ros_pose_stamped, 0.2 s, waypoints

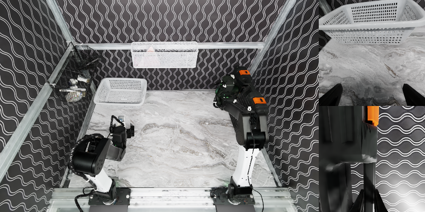R 511 -450 281, 27 -96 0, -1 0 100, 16. L 379 286 78, 92 14 -38, 11 -99 -11, 93. Camera -127 54 904, 62 0 -78, 0 -100 -1
right_pose: {position: {x: 0.5108, y: -0.4503, z: 0.2807}, orientation: {x: 0.701, y: 0.093, z: 0.101, w: 0.700}}
right_gripper: {position: 0.0161}
left_pose: {position: {x: 0.3791, y: 0.2857, z: 0.0778}, orientation: {x: -0.829, y: -0.014, z: -0.553, w: 0.075}}
left_gripper: {position: 0.0928}

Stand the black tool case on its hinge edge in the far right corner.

right_pose: {position: {x: 0.5139, y: -0.4501, z: 0.2552}, orientation: {x: 0.702, y: 0.102, z: 0.091, w: 0.699}}
right_gripper: {position: 0.0000}
